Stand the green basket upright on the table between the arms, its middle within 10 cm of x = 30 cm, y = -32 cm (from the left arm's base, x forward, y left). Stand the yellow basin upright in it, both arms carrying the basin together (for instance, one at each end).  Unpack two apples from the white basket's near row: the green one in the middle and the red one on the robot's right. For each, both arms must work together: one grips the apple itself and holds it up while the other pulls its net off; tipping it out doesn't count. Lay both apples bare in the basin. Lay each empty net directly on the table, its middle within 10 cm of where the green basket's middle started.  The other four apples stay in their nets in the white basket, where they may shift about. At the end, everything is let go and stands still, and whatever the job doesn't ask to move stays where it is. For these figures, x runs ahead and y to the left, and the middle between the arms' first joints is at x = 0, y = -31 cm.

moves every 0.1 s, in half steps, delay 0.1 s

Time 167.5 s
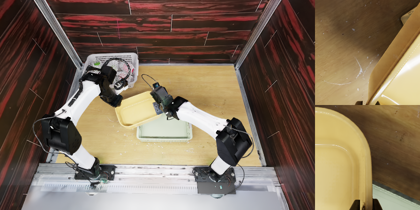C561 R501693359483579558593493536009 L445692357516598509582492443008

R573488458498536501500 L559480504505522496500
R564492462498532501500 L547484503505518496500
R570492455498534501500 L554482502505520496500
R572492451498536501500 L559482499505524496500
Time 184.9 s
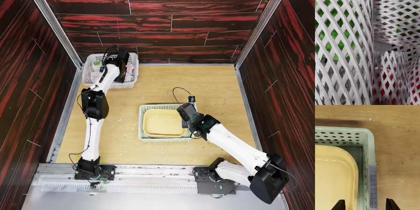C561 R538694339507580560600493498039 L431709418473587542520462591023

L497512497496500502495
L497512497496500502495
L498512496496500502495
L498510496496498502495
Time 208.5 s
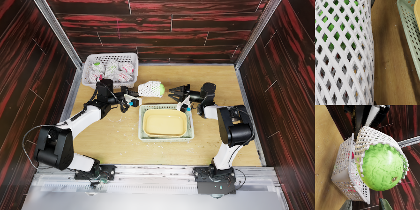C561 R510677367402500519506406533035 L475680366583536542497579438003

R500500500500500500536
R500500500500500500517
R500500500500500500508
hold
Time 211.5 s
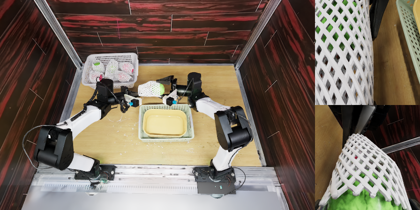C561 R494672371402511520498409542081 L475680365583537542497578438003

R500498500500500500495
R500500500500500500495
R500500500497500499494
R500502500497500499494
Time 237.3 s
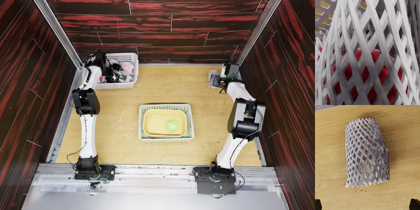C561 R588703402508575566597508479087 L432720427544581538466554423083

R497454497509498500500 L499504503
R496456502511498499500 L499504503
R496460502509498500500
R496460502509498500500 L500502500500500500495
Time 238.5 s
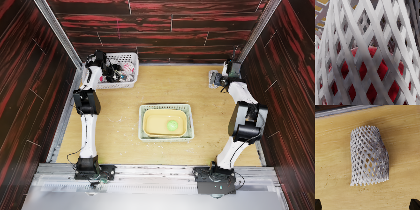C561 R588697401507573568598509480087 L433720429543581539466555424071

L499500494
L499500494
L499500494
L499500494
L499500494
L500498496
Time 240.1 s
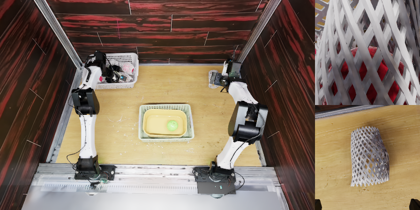C561 R588697402507572569598509481088 L432720425544583536466552422071

L490370516532494503500
L491356524538494500500
R480498485507502515500 L491356528540494497500
R457492469513502529500 L492360530542494496500
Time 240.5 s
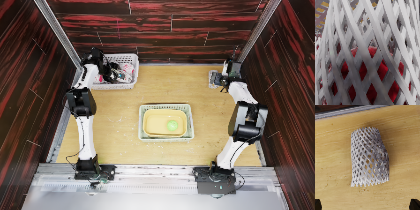C561 R588696402507572569598510481088 L432708422542581540466555424071

R437490454517500543500 L496364526543494493500
R426476448521498550500 L501364522544494491500
R420462455524496553500 L510366508550494488500
R418462456523496555500 L520368500554492488500
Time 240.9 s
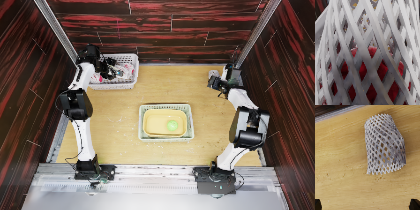C561 R581697395495568573594528480088 L432696420542577548469563429071

R416468455520494557500 L535382486556492488500
R415472453516492559500 L543390487560492488500
R409472451513488558500 L551400487563492489500
R407470450511486559500 L552406489563490489500
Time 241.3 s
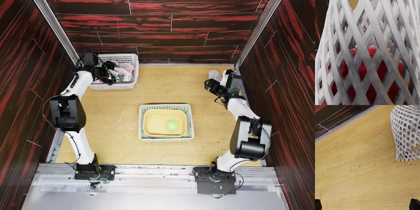C561 R571694388479558579583553484088 L436690409544569558473571435071

R405468447509484558500 L545406493563486489500
R407470446507482558500 L542402492563484489500
R408470443502480558500 L543398489565484488500
R407472441500478557500 L543394487564484486500
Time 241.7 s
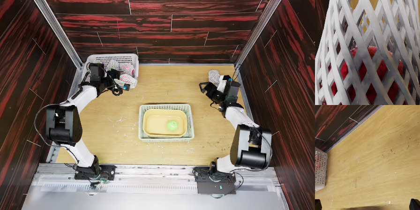C561 R559691381460546579566574490088 L445691399544559567477580445071

R406472440497476556500 L543396484561484485500
R405472438496474554500 L541396483561484483500
R409472436494472553500 L542398481558486482500
R411472435490470551500 L542400476555486481500
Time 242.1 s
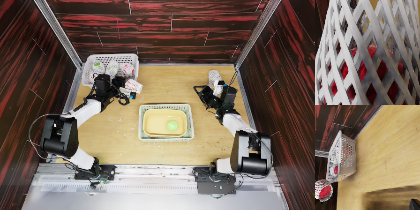C561 R547688373442534574545589494088 L453690389543548576479588456071

R412472433488468550500 L541400475553486480500
R412472433487466548500 L542400472552486478500
R413474430483466545500 L541402470551488477500
R415474429482464543500 L540406468548488476500
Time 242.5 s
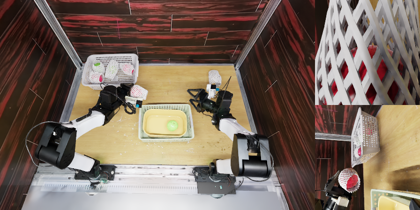C561 R535685365426523563523597493088 L461689379544539581481592466071

R417474428479464540500 L541408466546488475500
R418474427478462539500 L541406466545488473500
R418478427476462535500 L541406464542488472500
R421484428473460532500 L541408464541488470500
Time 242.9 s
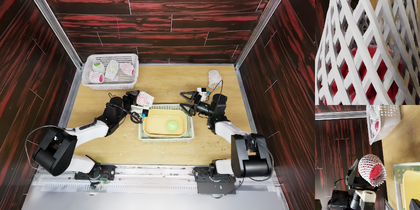C561 R522681356413511548506599487088 L470690368546531583483595475071

R446496445477472522500 L523408483536488473500
R453498451477474517500 L518408487535488471500
R456498452481476515500 L517408488534488469500
R453502451480474514500 L518414483532488470500
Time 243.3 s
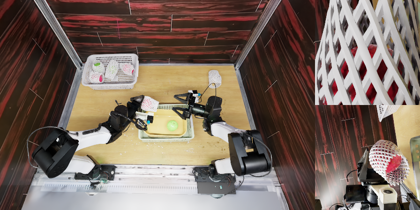C561 R513677350406504534496597478088 L476689361547524585484597481071

R466506460483480510500 L517418490529490471500
R483508473487488506500 L512418497526490470500
R491510480492494502500 L508422498524490471500
R493514484494494501500 L511428495522492472500
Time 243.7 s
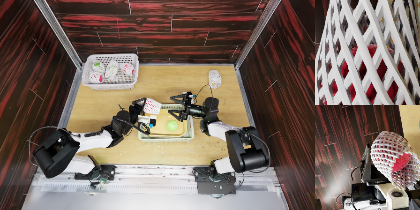C561 R509676346403500526493596472088 L479687357547519586486598486071

R493516484493496499500 L509432496522492472500
R493516485493496499500 L508432498522492472500
R495516485493496499500 L509434500521492473500
R497516488493498499500 L511438499520492476500
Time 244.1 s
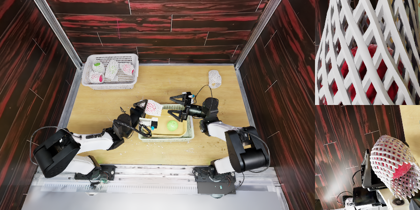C561 R509676346403500525493596472088 L481686354548516586488599488071

R498512492 L509438500520492476500
R498506496 L504442505518492476500
L500442509516492477500
L499442512516492477500
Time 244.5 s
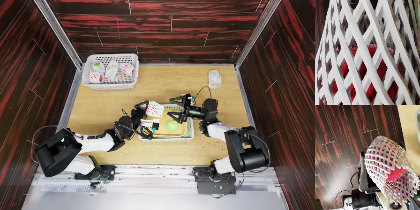C561 R508677344403501524494595469088 L482686353548514587489599490071

L501442511516494477500
L501442511516494477500
L501444511514494478500
L502446508515494480500
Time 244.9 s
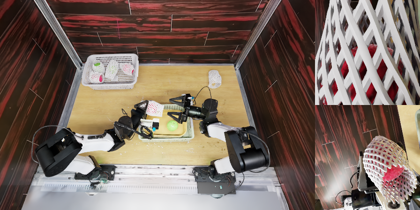C561 R508677344403501524494595469088 L482685353547512587491599491071

L503450507513496481500
L504456505510498484500
L504464505509500487500
L503472503507500490500
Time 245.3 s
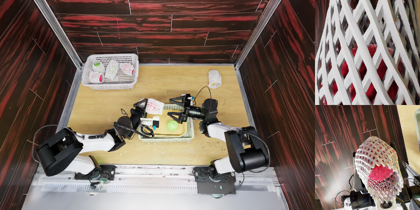C561 R508678344403501524494595469088 L482681354545506589496600495071

L503484501504500494500
L503496501
hold
L502506499
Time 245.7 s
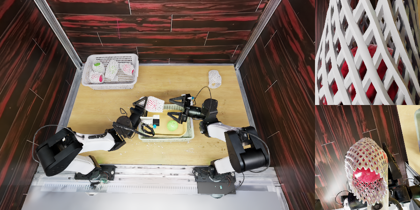C561 R508678344403501524494595469088 L482678354545502589500600498071

L500506500
L500506500
L500504500
L500504500
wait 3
R472500506497498497500
R448502511493496494500
R451500514495498494500
R457500526
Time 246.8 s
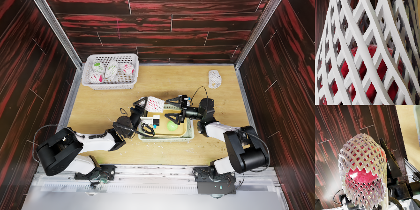C561 R503678343402503519496594466088 L483678354546502589500600497071

R463504530498506496500
R458504528499506498500
R471498524502506499500
R478494523504506500500
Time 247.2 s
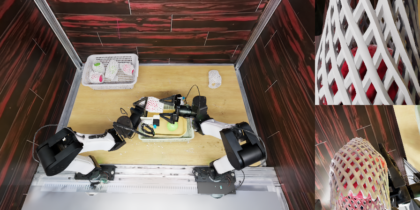C561 R497679344402506519499593463088 L483678354545503589500600497071

R480492524504506500500
R476492524504506500500
R477492522504504500500
R480492523504504500500
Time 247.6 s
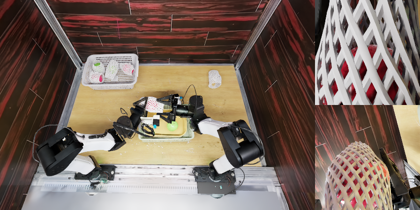C561 R493679345402506519499593463088 L483678354545503589500600497071

R481492522504504500500
R481494520505504502500
R486494517505504502500
R490492518505504502500
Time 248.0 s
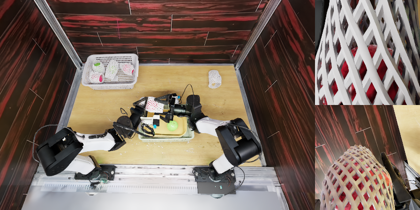C561 R491680346402507520499593463088 L482679354545503589500600497071

R494486516505504502500
R494486516505504502500
R496488515505502502500
R495488513505502502500
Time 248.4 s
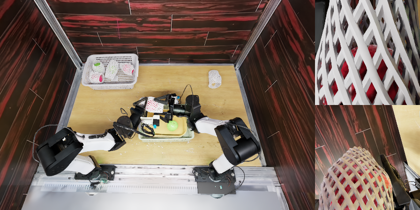C561 R490680346402507520499593463088 L482679354545503589499600497071

R496490511
R499494507503502501495
R500496504503502501495
R501498502503500501490
